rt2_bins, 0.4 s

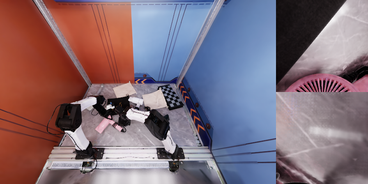R 207 79 18, -10 30 -95, 1 -95 -30, 0. L 270 211 33, -27 -43 -86, -45 -73 51, 66. Camera -54 -64 793, 65 0 -76, 0 -100 -1

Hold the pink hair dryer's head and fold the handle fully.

0 107 139 129 129 115 124 255 126 135 128 123 130 160 187
